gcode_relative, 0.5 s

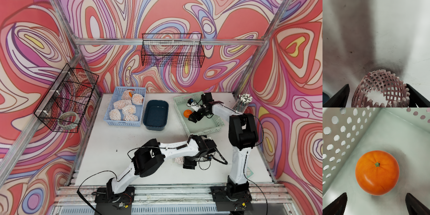R 479 -169 47, 35 38 -85, 72 -69 -1, 83. L 179 -84 40, 20 13 -97, -98 9 -19, 84. Camera -130 63 885, 63 0 -77, -1 -100 0

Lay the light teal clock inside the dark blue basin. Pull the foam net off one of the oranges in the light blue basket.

T1 G91 G1 X-1.3 Y-0.8 Z5.3 A0.0 B0.0 C0.0 S83.1
T2 G91 G1 X-1.1 Y-0.8 Z5.4 A0.0 B0.0 C0.0 S84.6
